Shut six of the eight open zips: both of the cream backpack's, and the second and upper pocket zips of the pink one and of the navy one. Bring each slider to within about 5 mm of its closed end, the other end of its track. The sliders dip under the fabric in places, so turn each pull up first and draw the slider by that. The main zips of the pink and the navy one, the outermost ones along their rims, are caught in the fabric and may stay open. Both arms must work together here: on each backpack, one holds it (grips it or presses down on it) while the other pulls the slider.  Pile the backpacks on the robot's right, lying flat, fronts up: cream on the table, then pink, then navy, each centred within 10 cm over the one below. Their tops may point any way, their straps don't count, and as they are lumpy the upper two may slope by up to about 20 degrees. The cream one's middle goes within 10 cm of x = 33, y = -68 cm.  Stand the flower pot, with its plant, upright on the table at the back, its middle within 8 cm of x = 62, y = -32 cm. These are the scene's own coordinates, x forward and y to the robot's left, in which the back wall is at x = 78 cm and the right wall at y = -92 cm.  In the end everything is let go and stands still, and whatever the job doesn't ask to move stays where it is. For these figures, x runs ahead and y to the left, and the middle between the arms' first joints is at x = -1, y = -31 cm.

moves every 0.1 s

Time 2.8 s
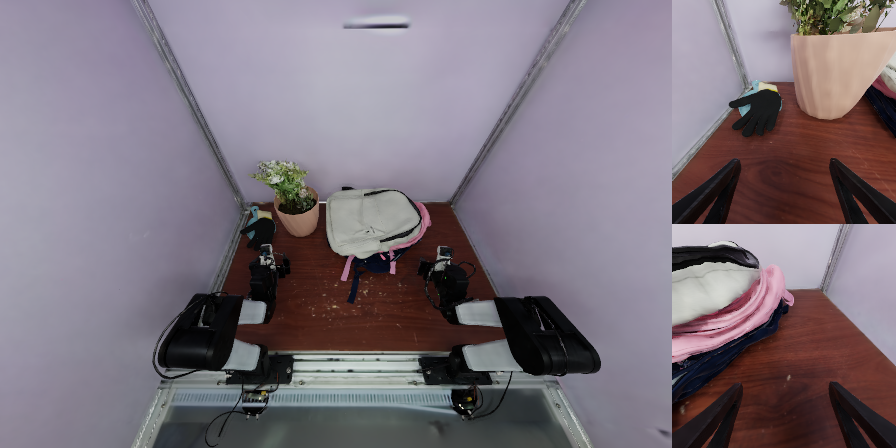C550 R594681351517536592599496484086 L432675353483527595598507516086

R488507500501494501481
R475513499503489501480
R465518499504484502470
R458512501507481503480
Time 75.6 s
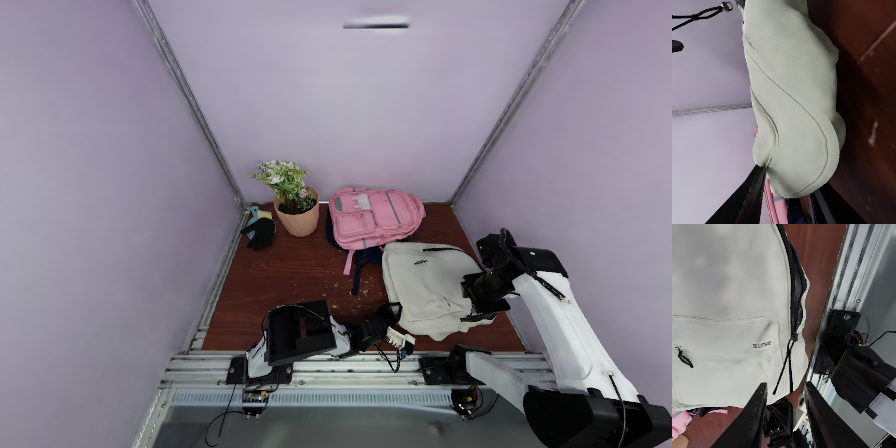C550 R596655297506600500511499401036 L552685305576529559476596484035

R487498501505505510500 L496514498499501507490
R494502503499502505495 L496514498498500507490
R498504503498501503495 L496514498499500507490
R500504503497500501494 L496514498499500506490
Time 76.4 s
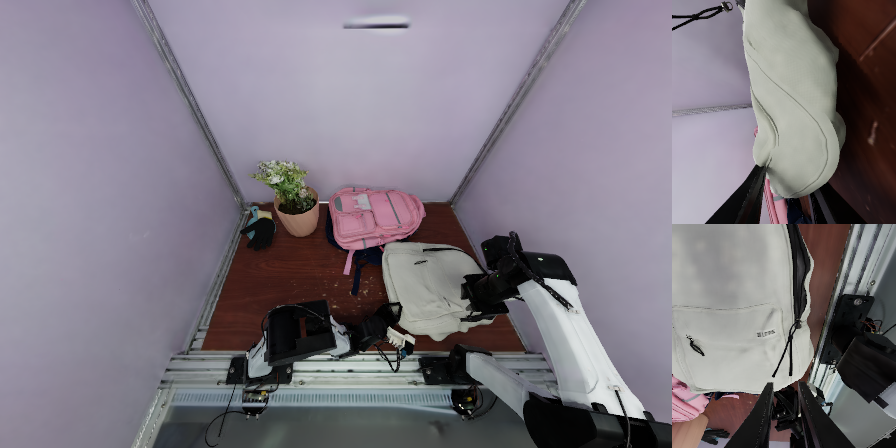C550 R593654297500600503507503400022 L552685305576529559476596484035

R502503502498500500494 L496513498499501506490
R502503502498500500494 L496513498499500506490
R502503502 L497513498499500506490
R502503502 L497513498499500506490
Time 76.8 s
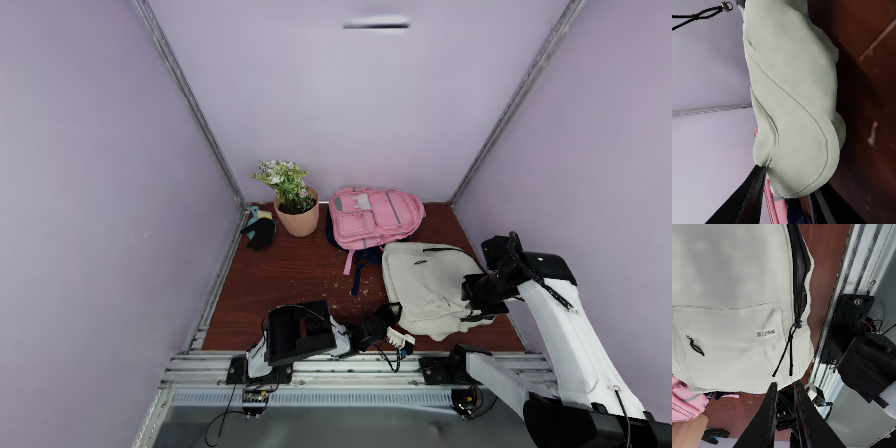C550 R593655297500600503507503400015 L552685305576529559476596484035

R502503502 L496513498499500506490
R502503502 L496513498499500506490
R501502502 L496513498499500506490
R506502501498499500495 L496513498499500506490
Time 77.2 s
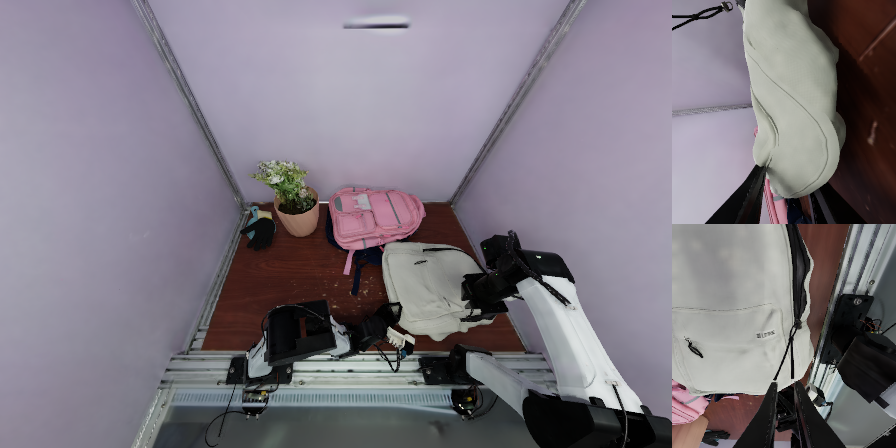C550 R593655298500600502506502400014 L552685305576529559476596484035

R511502501496499500495 L496513498498500506490
R521503502497499500495 L496513498499500506490
R528503502498497500500 L496513498499501506490
R534503502499496500500 L496513498499500506490
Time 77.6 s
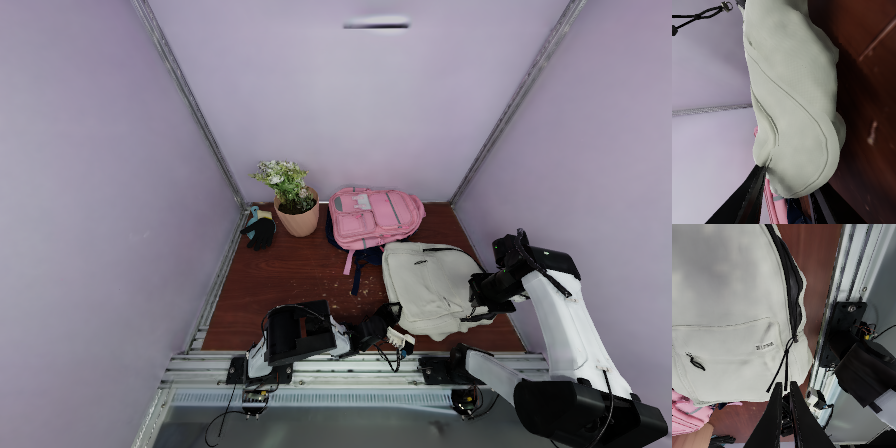C550 R601656298499600499501499400006 L552685305576529559476596484035

R535503504500494500500 L496513498499500506490
R535504505501492499500 L497513498499500506490
R534506506501492499500 L496513498499500506490
R534508505501492499500 L496513498499500506490
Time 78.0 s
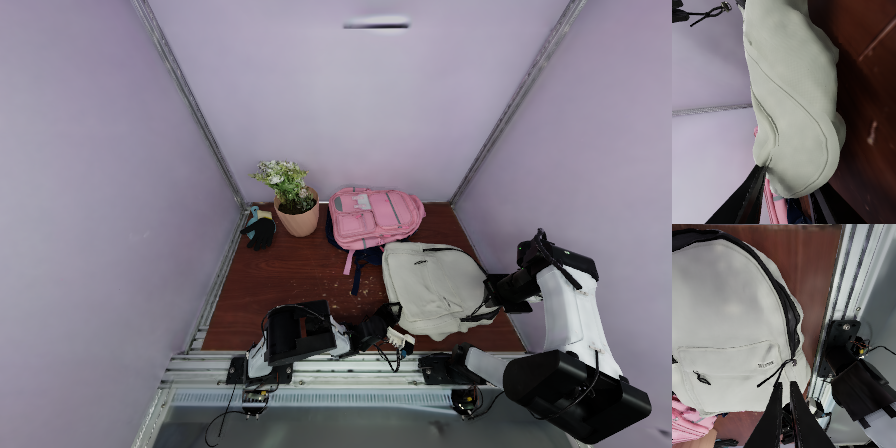C550 R612658298498600498501498400006 L552685305576529559476596484035

R534510506501493499500 L496513498499501506490
R524507505501493499500 L496513498499500506490
R513503505502493498500 L496513498499500506490
R505500504501494498500 L497512498499500506490
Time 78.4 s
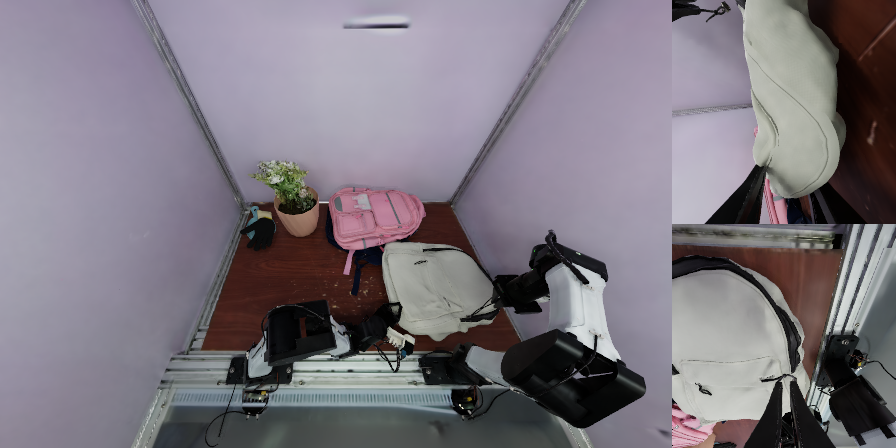C550 R619660299498600499503499400006 L552685305576529559476596484035

R502499503501495499500 L496513498499500506490
R501499502500497499500 L496513498499500506490
R501499502500497499500 L496513498499500506490
R501499502 L496513498499500506490
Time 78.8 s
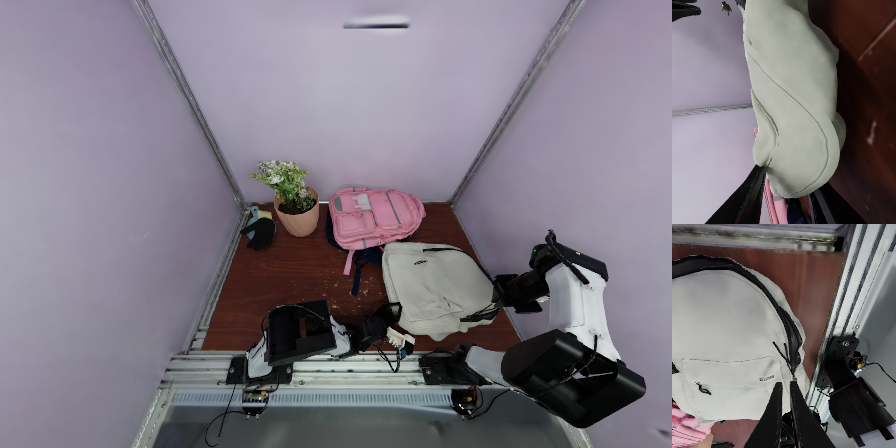C550 R619660299498600499505499400006 L551685305576529559476596484035

L496513498499500506490
L496513498499500506490
L496513498499500506490
L496513498499500506490
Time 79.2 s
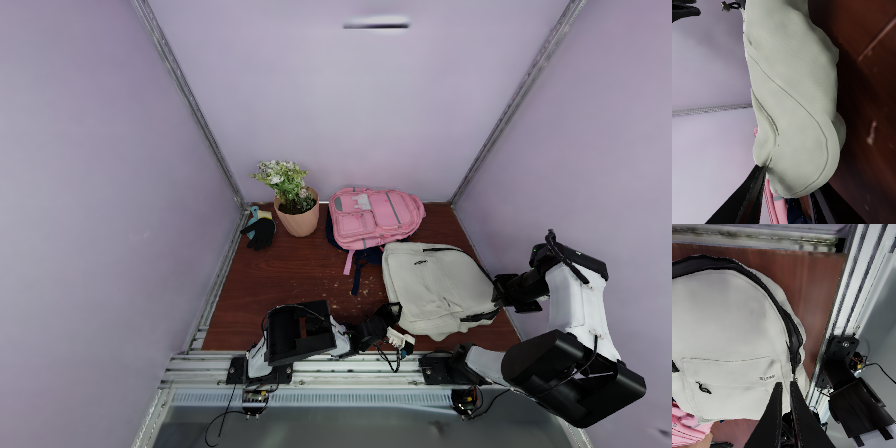C550 R619660299499600499506499400006 L551685305576529559476596484035

L496513498499500506490
L497513498499500506490
L496513498499500506490
L496513498499500506490
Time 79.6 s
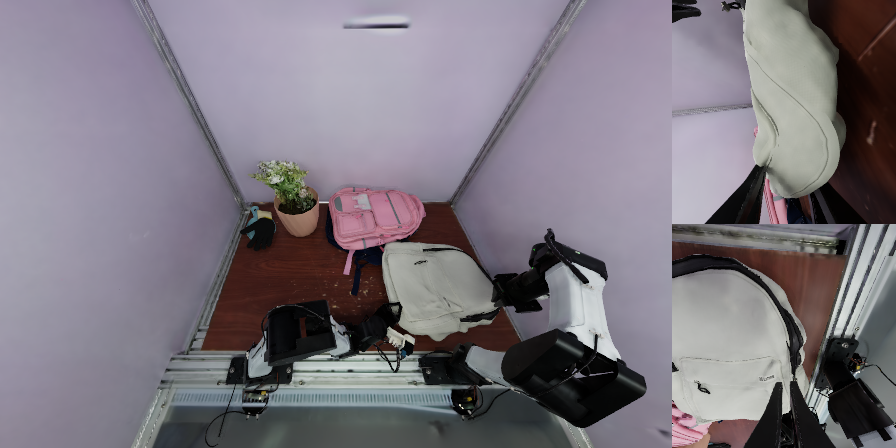C550 R619660299499600499507499400006 L551685305576529559476596484035

L496513498499500506490
L496513498499501506490
R498488509502494489513 L496513498499500506490
R496477518504489477513 L497513498499500506490
R491469528506486471519 L497512498499500506490
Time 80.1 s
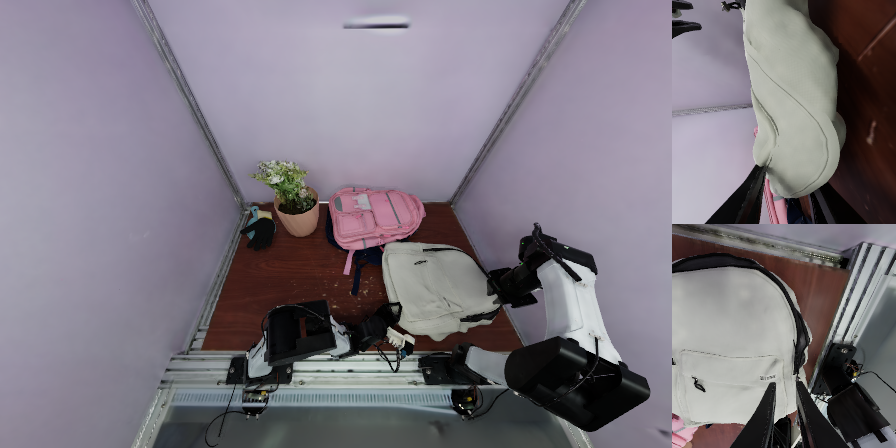C550 R616657304510599501520499402021 L551685305576529559476596484035

R490466530508490470512 L496513498499500506490
R482476535505496481506 L496513498499500506490
R473486541502501491500 L497513498499500506490
R465494545499504499500 L496513498499500506490
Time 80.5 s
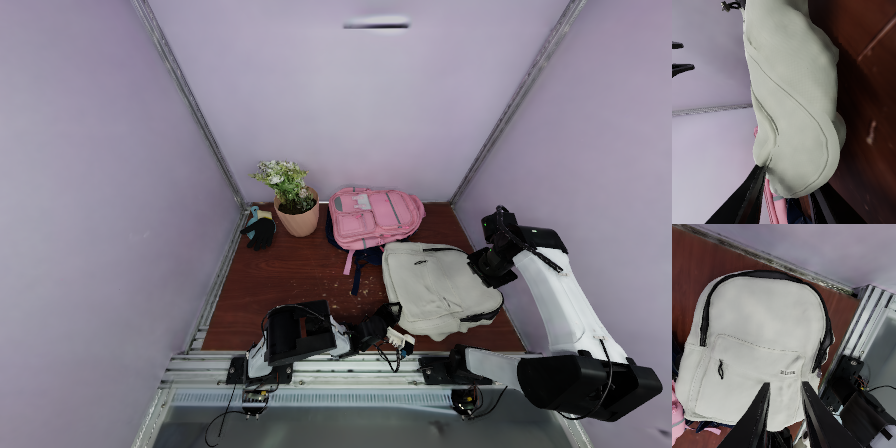C550 R607649318527596510534500406030 L551685305576529559476596484035

R460498545498505502500 L497513498499500506490
R457498543498505503500 L504505501500500503490
R456498542498504504500 L511497503501500500490
R455503542499507507500 L519492506503500498490
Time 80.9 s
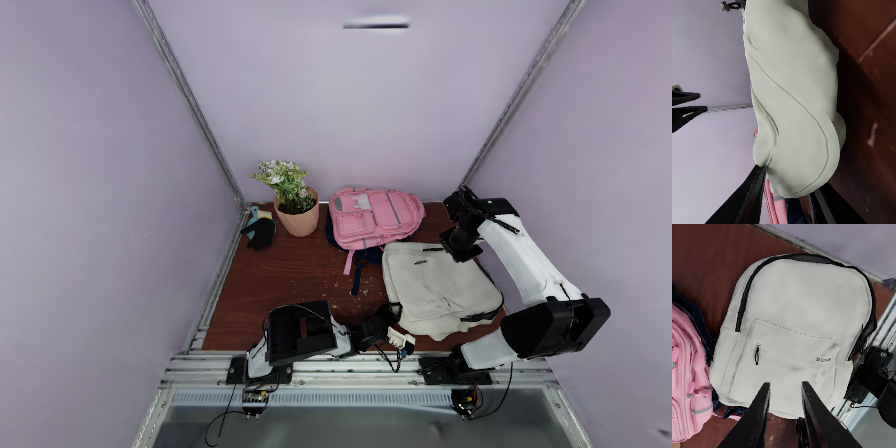C550 R592648337525596510536501407030 L552685305575529559476596484035

R455509541499510509500 L525487509504500495490
R454516539500514512500 L530490510503501496490
R453520540501517514500 L533491510503502496490
R452523541501519516500 L527490508503503497490
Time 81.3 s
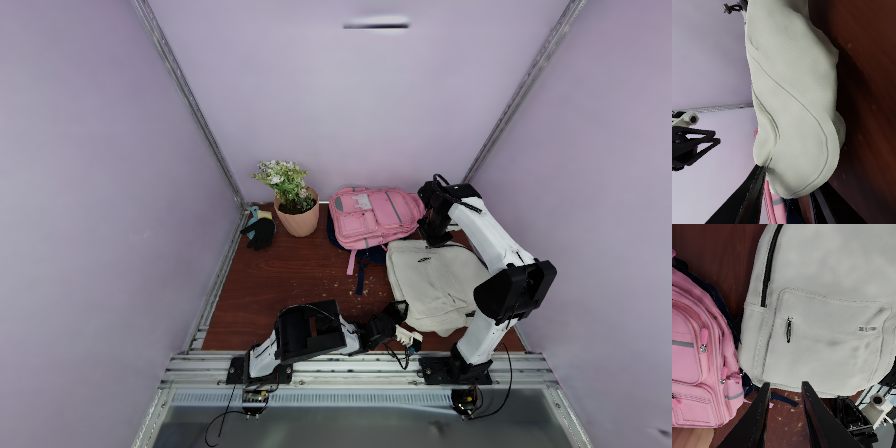C550 R577652352516598510528505404030 L559686307575527561477596485036

R451522546503519516500 L519489506503503497490
R450523548504519517500 L512486504503503498490
R449523548504519517500 L511483504503503498490
R452524545503519517500 L510480505503503498514
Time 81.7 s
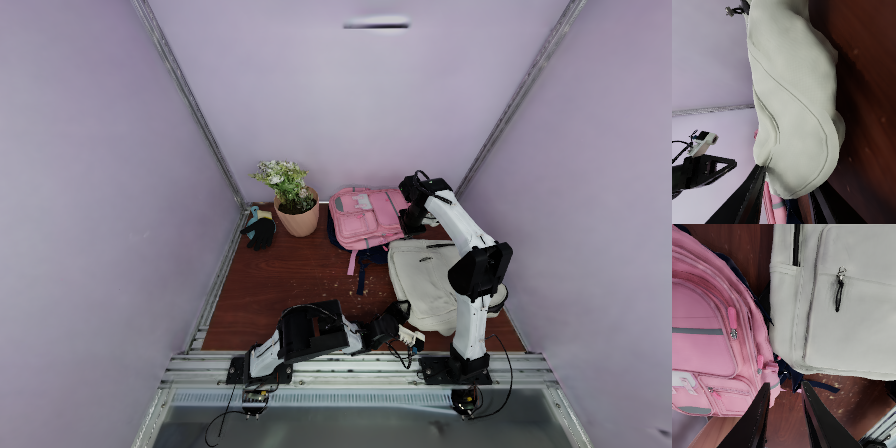C550 R562659368503599513512513402030 L560686307575527561477596484036

R454525543503518516500 L510478505503503497500
R468533528501514512500 L510475505503503497522
R480539515499509508500 L511462506508502495509
R491529505498506505500 L514451508512502493524
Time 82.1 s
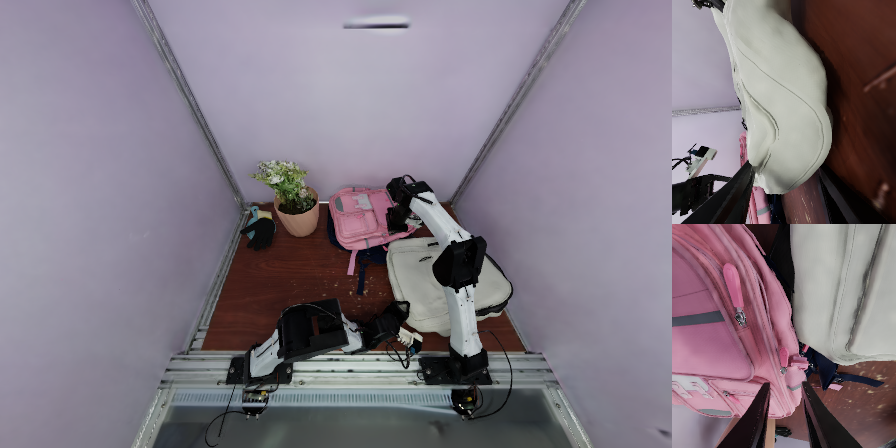C550 R553669377496599515500515401030 L559691306574537557473593475061

R496517503499504503500 L514446508514502492521
R497505503501503503500 L514450507514503493512
R499505500499503502500 L513455505515503495500
R499506497498502502500 L504451498515503495500
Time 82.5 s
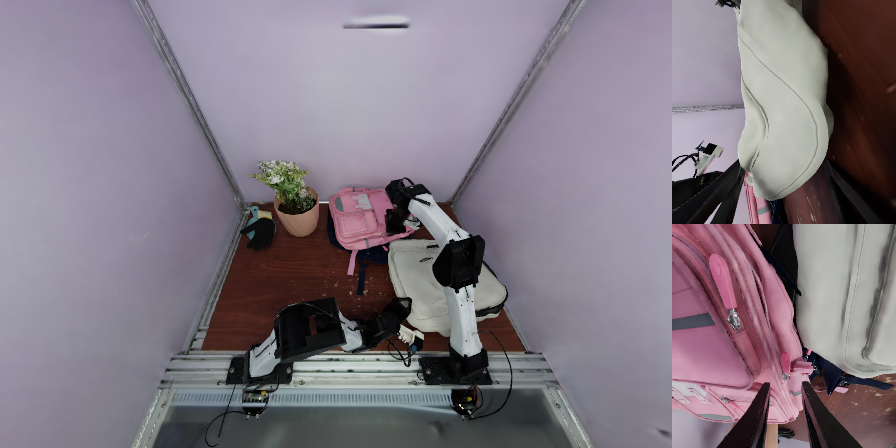C550 R552671378495599516498516401030 L559689307574536557475593473076

R500504497498502501500 L495447491516503495500
R500504497498502501500 L488443485516503494500
R500505497498502501500 L488438482516503493500
R500505496498502501500 L489435483517504491500
